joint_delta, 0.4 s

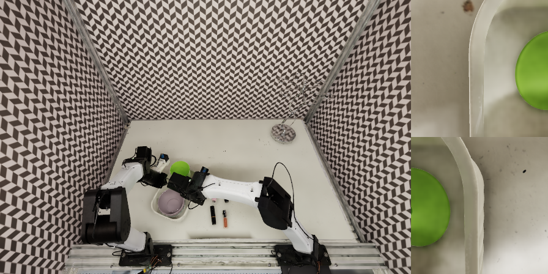R joints 68 127 106 -56 17 89, 227 123 61, 34 8 -94, -36 -91 -21, 6. L joints 2 87 51 -43 19 22, 285 267 57, 19 -31 -93, -38 -90 22, 6. Camera -110 59 876, 63 1 -77, 0 -100 -2

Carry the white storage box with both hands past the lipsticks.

R500498501498499500519 L501502501498503500519
